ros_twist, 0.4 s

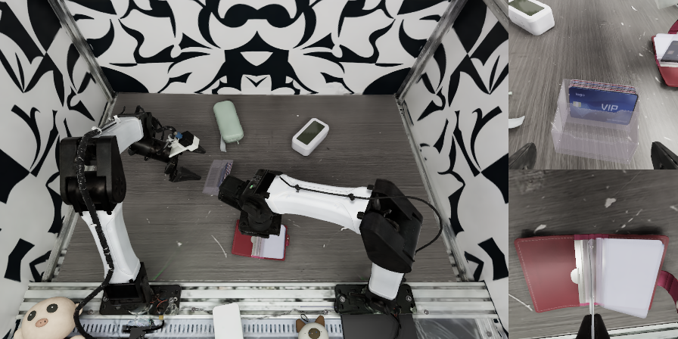R 163 -6 77, -1 -2 -100, -14 -99 3, 1. L 367 177 98, -5 -86 -51, -100 5 1, 90. Camera -93 18 839, 51 -1 -86, 0 -100 1

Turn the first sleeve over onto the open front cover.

right_twist: {linear: {x: 0.002, y: -0.001, z: 0.004}, angular: {x: -0.01, y: 0.00, z: 0.00}}
right_gripper: {position: 0.000}
left_twist: {linear: {x: 0.000, y: 0.000, z: 0.000}, angular: {x: 0.00, y: 0.00, z: 0.00}}
left_gripper: {position: 0.091}
